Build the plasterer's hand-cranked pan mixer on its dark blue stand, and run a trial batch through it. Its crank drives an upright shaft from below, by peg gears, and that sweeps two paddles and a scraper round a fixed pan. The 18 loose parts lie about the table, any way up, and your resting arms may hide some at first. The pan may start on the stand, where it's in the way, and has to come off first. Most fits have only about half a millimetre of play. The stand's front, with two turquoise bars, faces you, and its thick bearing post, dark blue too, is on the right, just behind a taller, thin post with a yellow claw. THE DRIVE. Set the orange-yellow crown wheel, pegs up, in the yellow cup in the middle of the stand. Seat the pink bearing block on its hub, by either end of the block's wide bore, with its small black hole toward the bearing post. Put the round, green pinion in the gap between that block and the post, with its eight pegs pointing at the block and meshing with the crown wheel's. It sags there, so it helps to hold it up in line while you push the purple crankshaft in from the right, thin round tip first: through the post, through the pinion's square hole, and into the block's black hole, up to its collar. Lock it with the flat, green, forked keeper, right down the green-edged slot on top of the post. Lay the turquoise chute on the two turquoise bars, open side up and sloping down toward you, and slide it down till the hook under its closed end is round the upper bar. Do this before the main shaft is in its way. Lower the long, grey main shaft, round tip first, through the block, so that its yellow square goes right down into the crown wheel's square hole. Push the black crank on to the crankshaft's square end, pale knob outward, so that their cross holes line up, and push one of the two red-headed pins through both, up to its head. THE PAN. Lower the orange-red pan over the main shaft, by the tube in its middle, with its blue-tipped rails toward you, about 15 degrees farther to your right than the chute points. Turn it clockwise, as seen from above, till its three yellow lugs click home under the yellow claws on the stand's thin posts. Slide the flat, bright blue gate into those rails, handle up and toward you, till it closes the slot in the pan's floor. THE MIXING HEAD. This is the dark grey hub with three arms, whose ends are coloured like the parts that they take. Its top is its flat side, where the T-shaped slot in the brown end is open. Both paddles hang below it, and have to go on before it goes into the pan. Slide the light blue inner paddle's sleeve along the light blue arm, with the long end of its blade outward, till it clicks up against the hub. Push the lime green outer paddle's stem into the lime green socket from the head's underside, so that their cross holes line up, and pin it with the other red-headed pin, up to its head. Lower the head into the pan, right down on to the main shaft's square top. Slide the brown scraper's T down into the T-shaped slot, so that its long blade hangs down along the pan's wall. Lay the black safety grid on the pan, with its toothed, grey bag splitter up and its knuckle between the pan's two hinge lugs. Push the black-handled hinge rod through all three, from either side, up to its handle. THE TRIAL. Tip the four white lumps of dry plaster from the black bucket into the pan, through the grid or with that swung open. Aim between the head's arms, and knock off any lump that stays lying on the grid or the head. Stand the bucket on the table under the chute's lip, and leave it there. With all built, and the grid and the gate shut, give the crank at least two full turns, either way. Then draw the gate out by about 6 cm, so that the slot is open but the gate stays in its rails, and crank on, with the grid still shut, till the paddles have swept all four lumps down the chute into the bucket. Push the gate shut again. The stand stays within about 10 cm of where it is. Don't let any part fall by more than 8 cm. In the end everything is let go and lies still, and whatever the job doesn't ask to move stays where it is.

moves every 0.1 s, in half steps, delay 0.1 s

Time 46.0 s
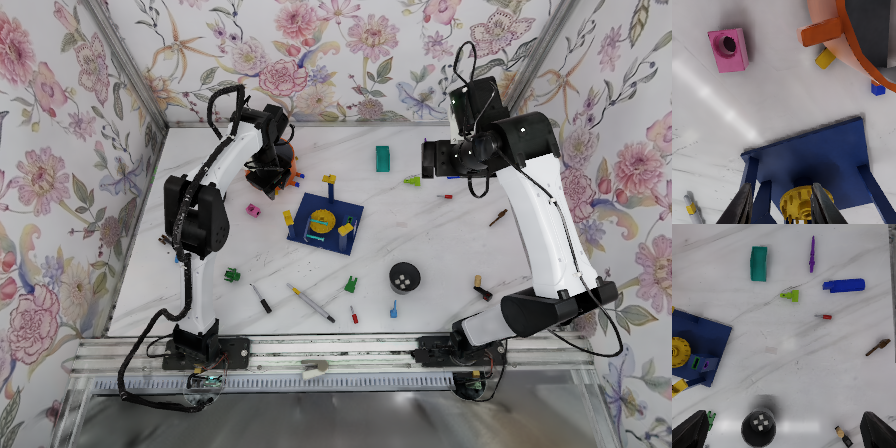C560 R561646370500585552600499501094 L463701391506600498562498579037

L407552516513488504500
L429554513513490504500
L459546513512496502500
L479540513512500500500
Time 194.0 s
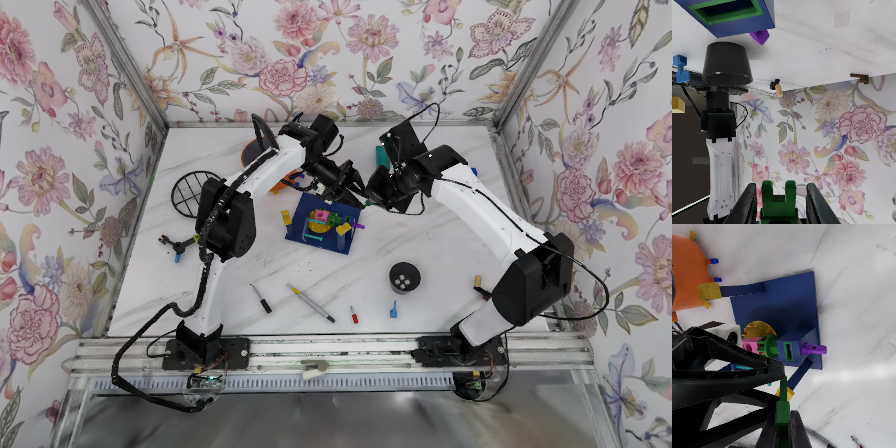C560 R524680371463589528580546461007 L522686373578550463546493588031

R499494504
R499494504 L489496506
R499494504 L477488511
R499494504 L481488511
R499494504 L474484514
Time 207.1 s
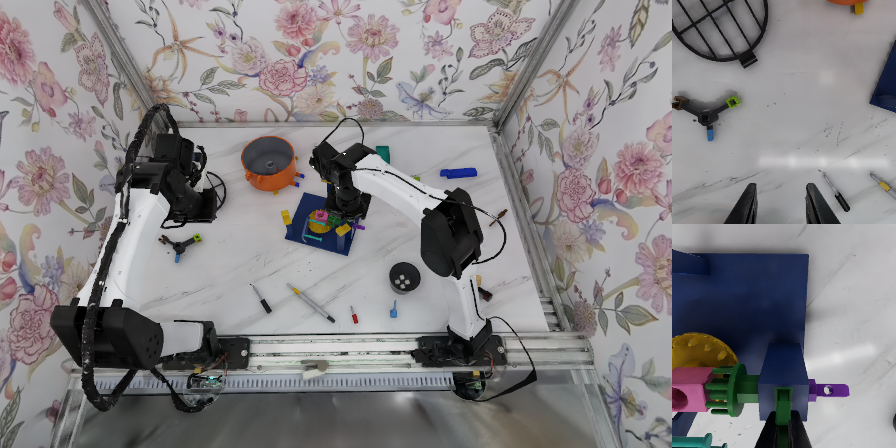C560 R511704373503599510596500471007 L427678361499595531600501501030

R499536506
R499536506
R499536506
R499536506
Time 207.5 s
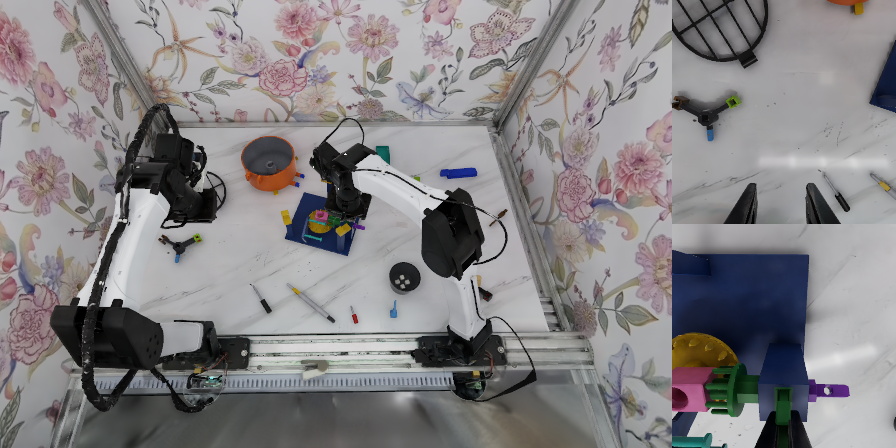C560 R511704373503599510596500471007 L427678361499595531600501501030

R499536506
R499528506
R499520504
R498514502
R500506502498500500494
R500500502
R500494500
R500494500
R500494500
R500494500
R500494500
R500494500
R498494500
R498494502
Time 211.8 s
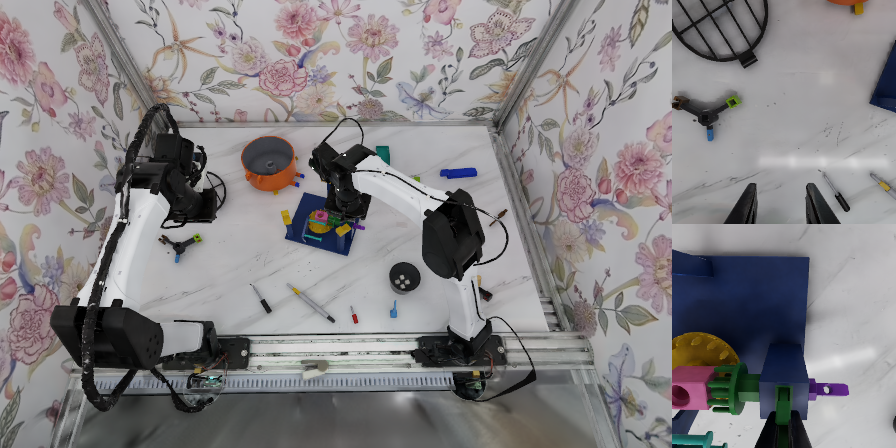C560 R511703373503599512596500471007 L427678361499595531600501501030

R501492504
R501492506
R501494508
R501494508
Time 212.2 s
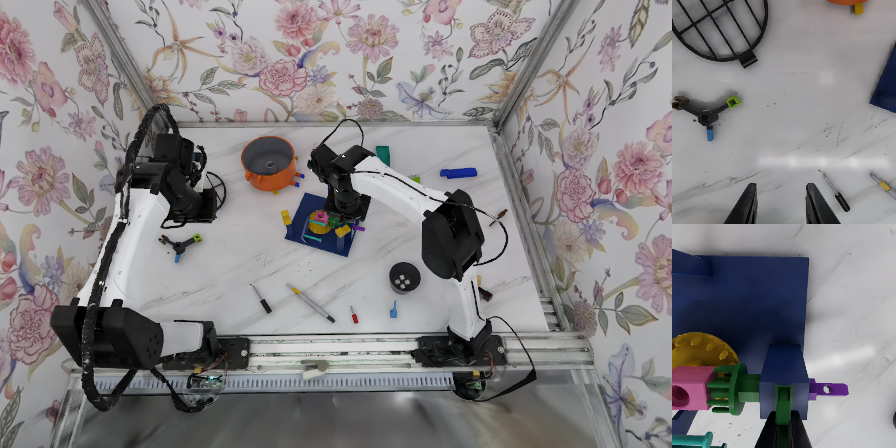C560 R511703372505599512595499470007 L427678361499595531600501501030

R501498510
R499504508
R499510508
R499516508
R501522508
R499526510
R499532508
R499538508
R499542508
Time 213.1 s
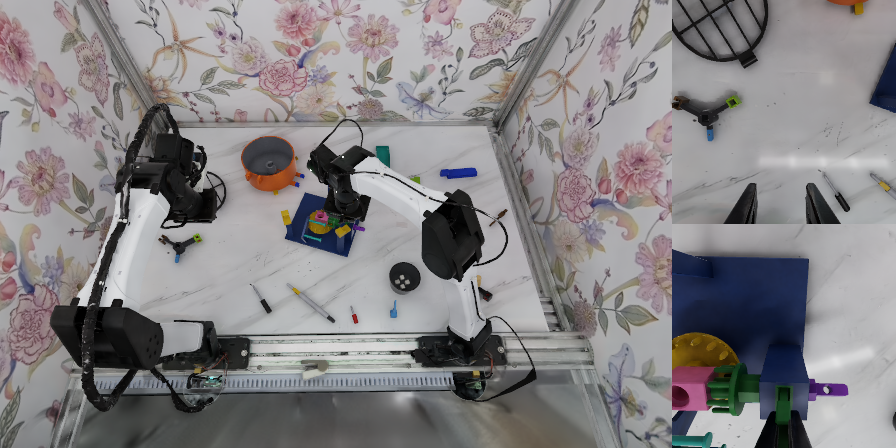C560 R511703373505599513595499470007 L427678361499595531600501501030

R499548508
R499548508
R499546508
R499546508
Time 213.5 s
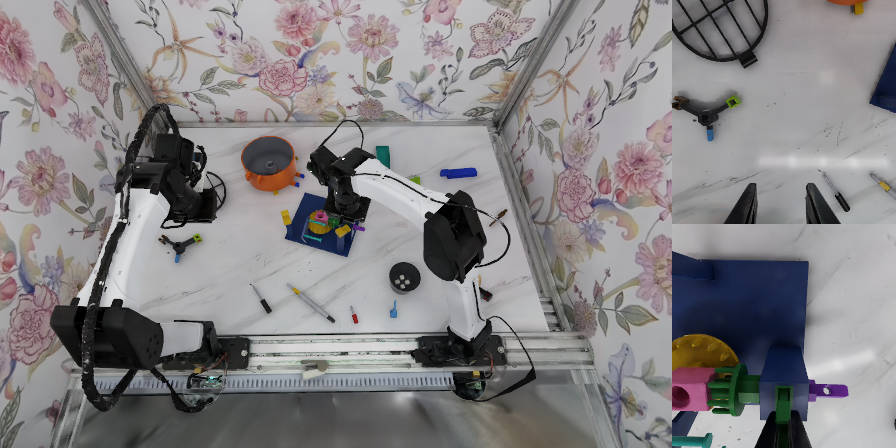C560 R511703373505599515595500469007 L427678361499595531600501501030

R499546508
R499546508
R499546508
R499546508
R499546508
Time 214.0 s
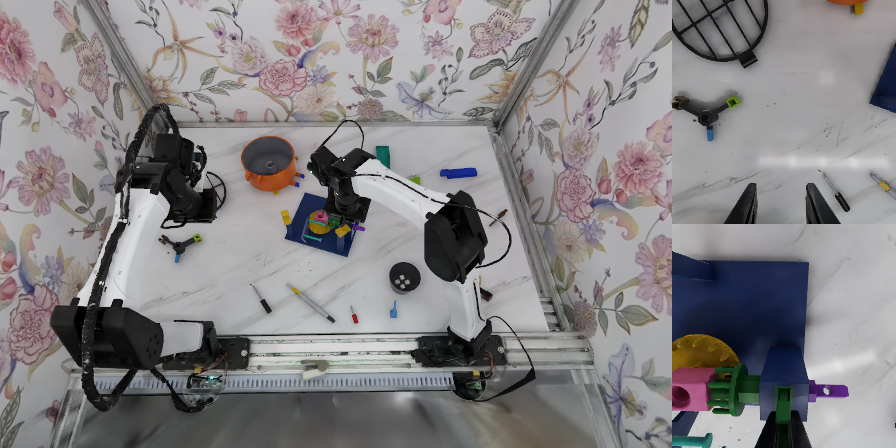C560 R511703373505599515595500469007 L427678361499595531600501501030

R499546508
R499540506
R499532504
R499526504
R501520504
R501512504
R500506502498500500494
R500500502
R502494502
R502496502
R500496502
R500496502
R502496502
R502496502
R502496500
R502496502
R500496500
R500496500
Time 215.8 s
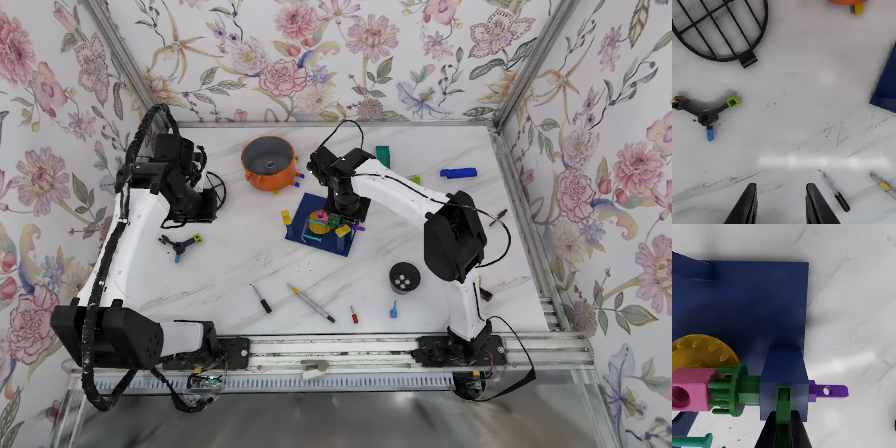C560 R511703373505599515595500470007 L427678361499595531600501501030

R498496498
R500502498
R498508498
R498514498
R498518498
R498524498
R498530498
R498536498
R498540500
R498546500
R498552500
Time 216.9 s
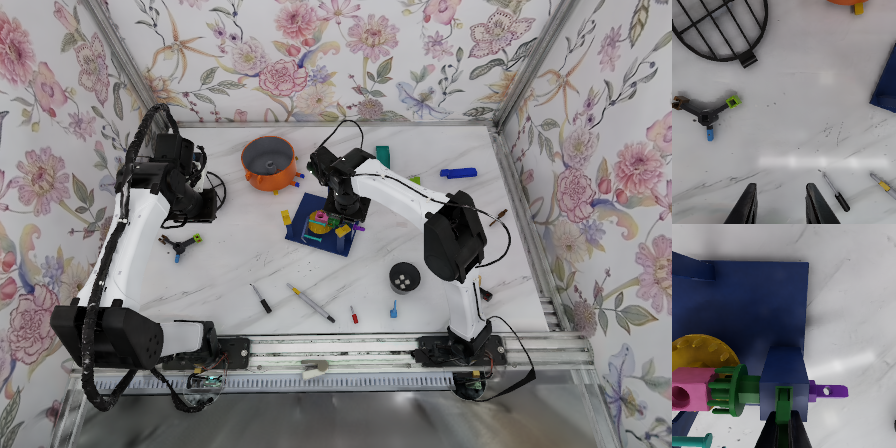C560 R511703373505599515595500470007 L427678361499595531600501501030

R498550498
R498550498
R498550498
R498550498
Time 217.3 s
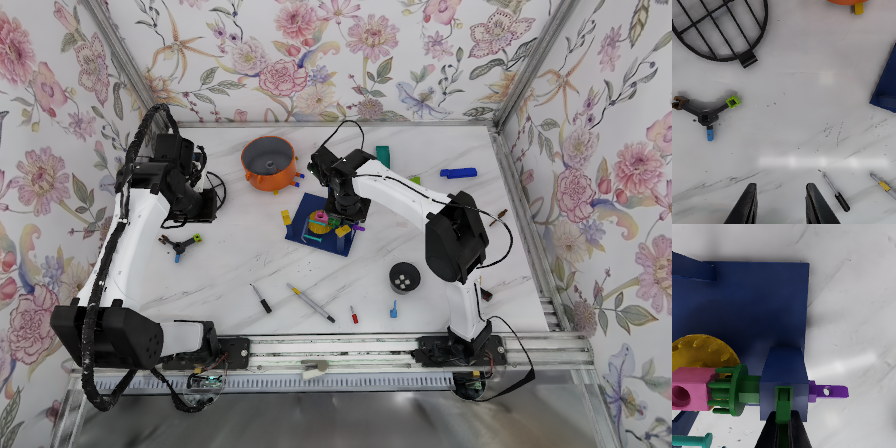C560 R511703373504599516595501470007 L427678361499595531600501501030

R498550498
R498550498
R498550498
R498550498
R498542498500500498494
R498536500
R500528500
R503522504502504498494
R503514504
R503508504503504496494
R503502504503506496494
R503496506503506496494
R503496506503506496494
R505496505504506497494
R505496505506506497494
R505496505506506497494
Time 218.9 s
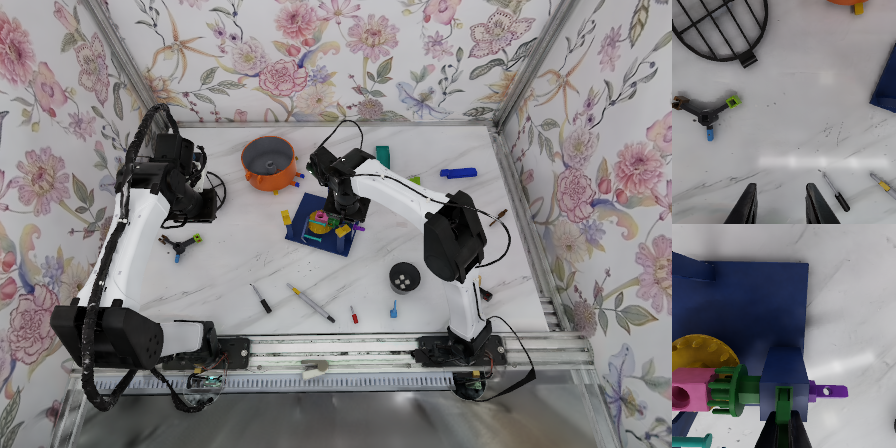C560 R511703373505599516595499470007 L427678361499595531600501501030

R505496505506506497494
R505496505506506497494
R505496505504504497494
R505496505
R505496505
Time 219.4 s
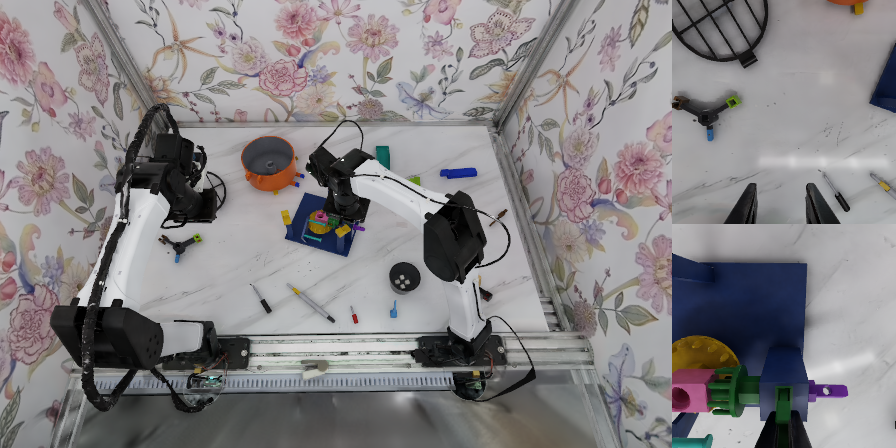C560 R511703373506599516595499469007 L427678361499595531600501501030

R503502504
R503506504
R503512504
R503516506
R503522506
R503526506
R503532504
R503536504
R503542504
R501546504
R500552502
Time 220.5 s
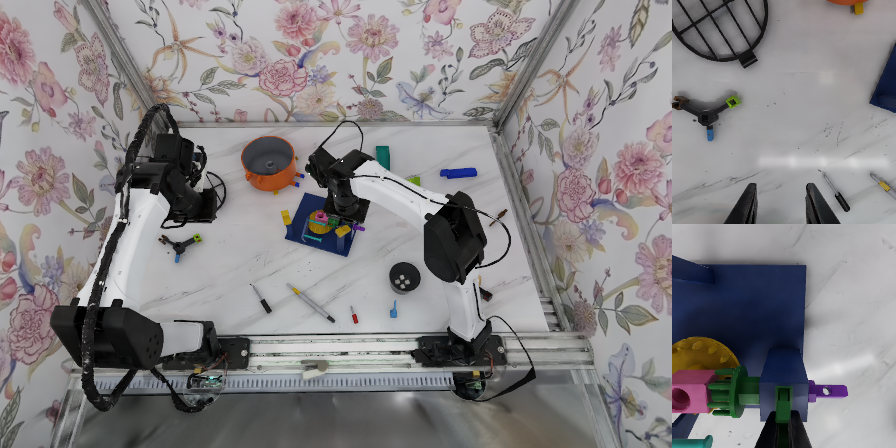C560 R511703373507598518595499468007 L427678361499595531600501501030

R500556502
R498556502
R498556502
R498556502
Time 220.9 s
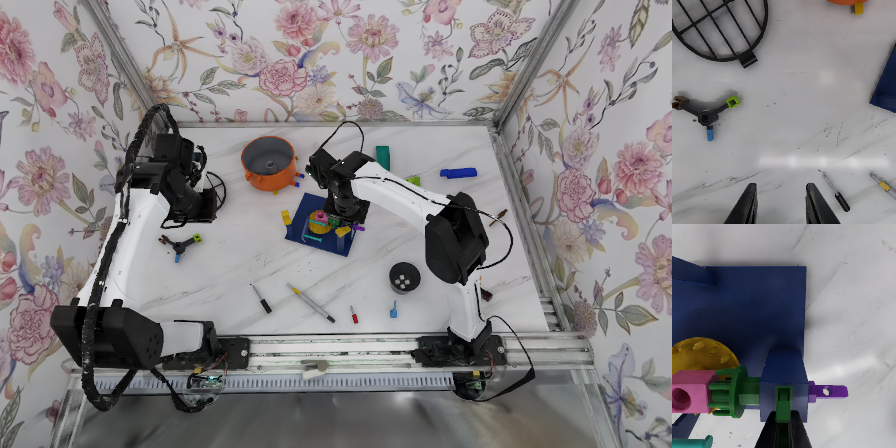C560 R511703373506598519595500468007 L427678361499595531600501501030

R498556502
R498556502
R498556502
R498556502
R498556502
R498548502
R500540502
R500532502498500500494
R500524502
R500516502
R500508500
R500502500
R500496500
R500496500
R500496500
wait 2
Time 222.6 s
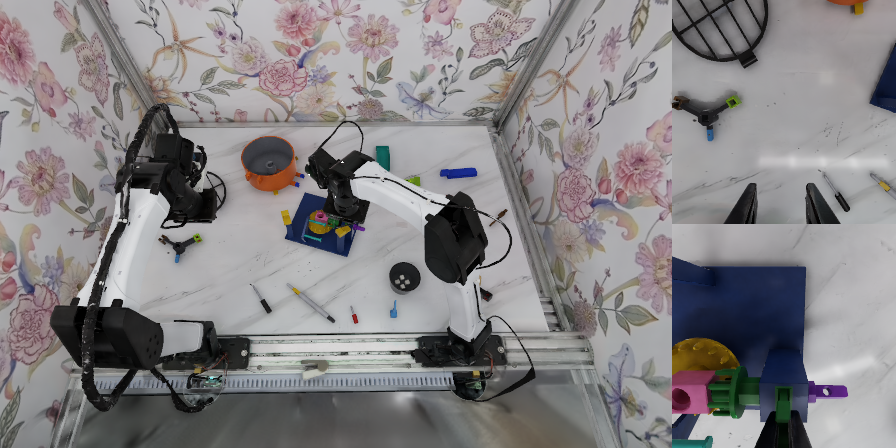C560 R511703373507598519595499468007 L427678361499595531600501501030

hold
hold
R500512498
R500514498
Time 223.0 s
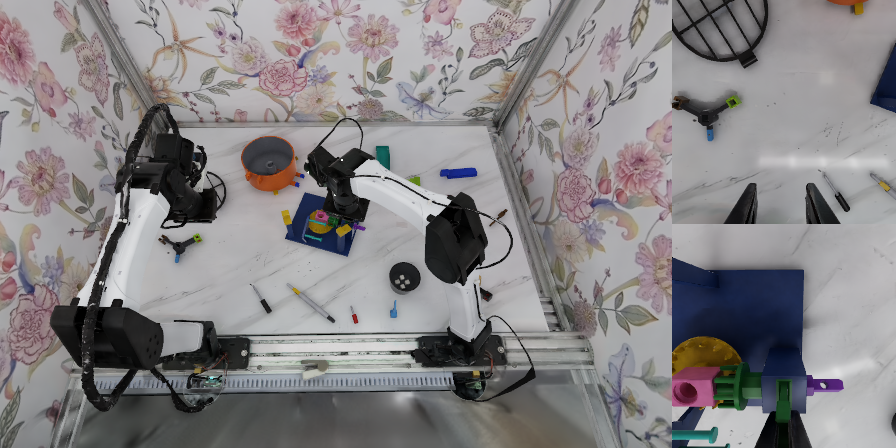C560 R511701373508598520595499468007 L427678361499595531600501501030

R500514498
R500514498
R500514498
R498512498
R498512498
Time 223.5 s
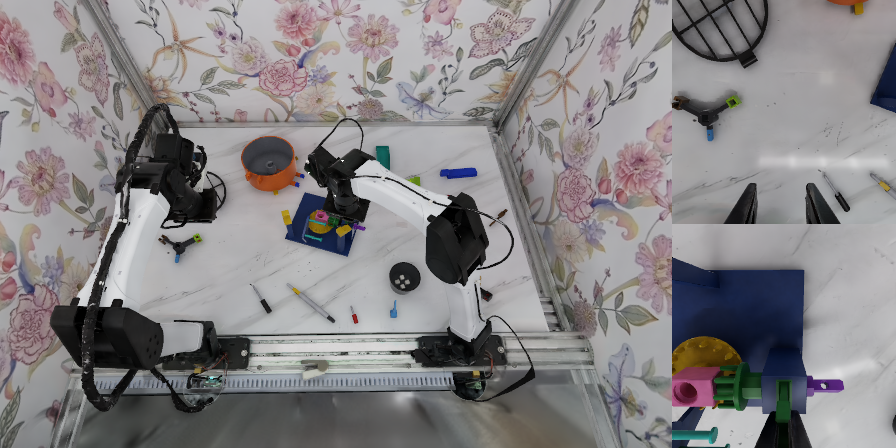C560 R511701373507598520595500468007 L427678361499595531600501501030

R498510498
R498510498
R498508498
R498508498
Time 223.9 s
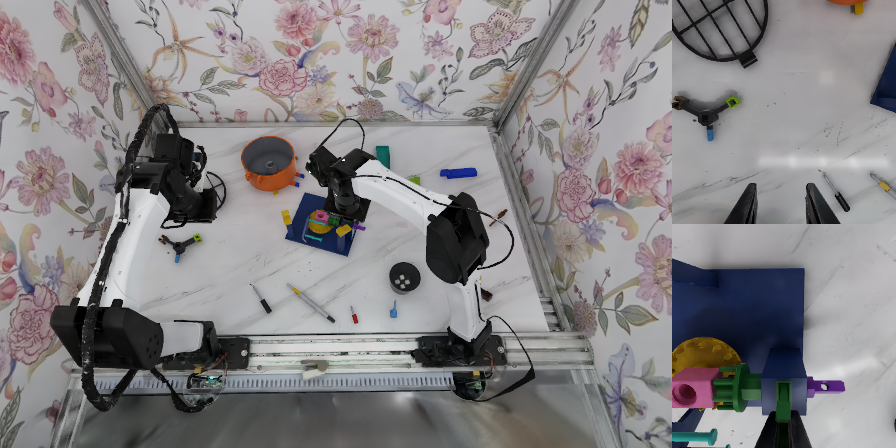C560 R511702373506598519595500468007 L427678361499595531600501501030

R498508498
R498508498
R498506498
R498506498
R498506498
R498506498
R498506498
R498506498
R498504498
hold
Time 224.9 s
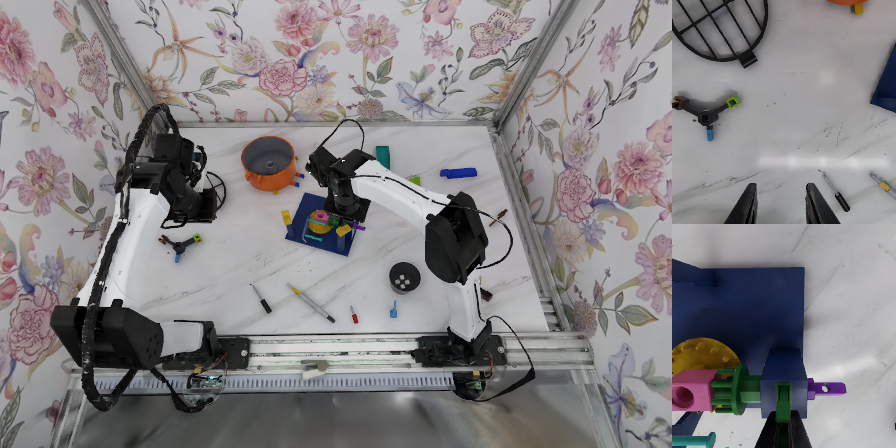C560 R511703373507598519595500468007 L427678361499595531600501501030

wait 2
R500500498502500500514
R500500498502500500508
R500500498500500500505
R507498489
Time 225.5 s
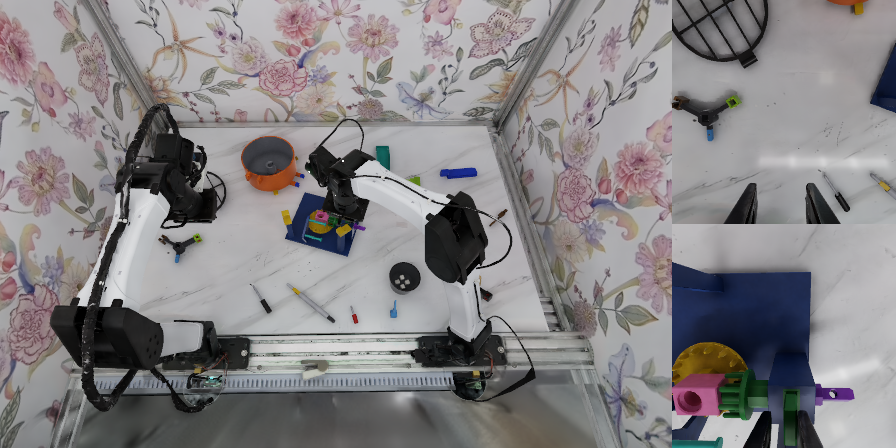C560 R510703374505598521595502468016 L427678361499595531600501501030

R504498487
R505498489
R505498489
R505498489
R505498489
R503498490
R503498492
R501498494
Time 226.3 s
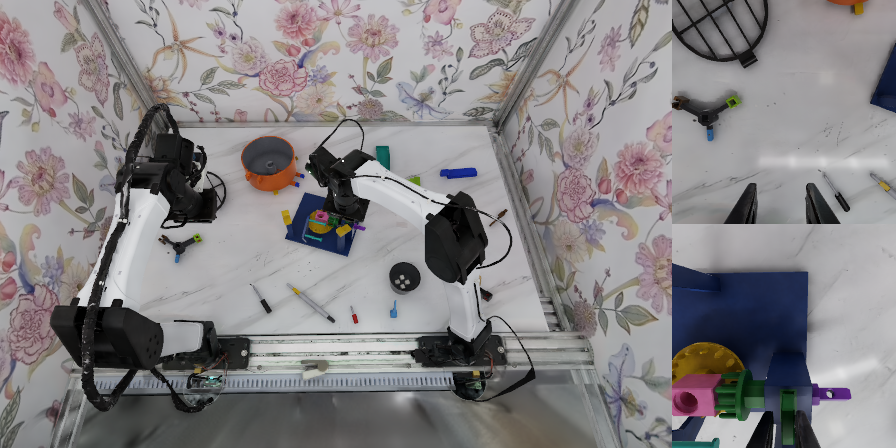C560 R511703374506598520595501468014 L427678361499595531600501501030

R501498496
hold
hold
hold
